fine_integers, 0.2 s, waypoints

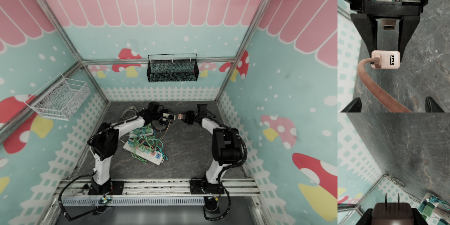R 453 -184 119, 51 67 -54, -77 7 -63, 40. L 432 -97 140, 30 -82 -49, -79 7 -61, 69. Camera -58 -76 795, 63 0 -77, -1 -100 0
45280,-18418,11930,-16608,13567,348,4030,43194,-9681,14037,13768,-21277,14501,6917

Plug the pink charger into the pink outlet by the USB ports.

45280,-18418,11931,-16608,13566,348,0,43029,-10180,15032,13445,-21169,14933,6946
